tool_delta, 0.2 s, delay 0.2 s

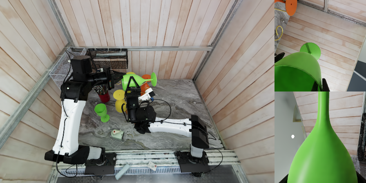R -33 409 396, -11 -37 92, -19 92 35, 77. L -67 371 406, 87 21 44, 4 -93 37, 4. Camera 882, 0 78 63, 100 0 0

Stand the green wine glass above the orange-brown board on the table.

R501500500500500500515 L498501500499500503496
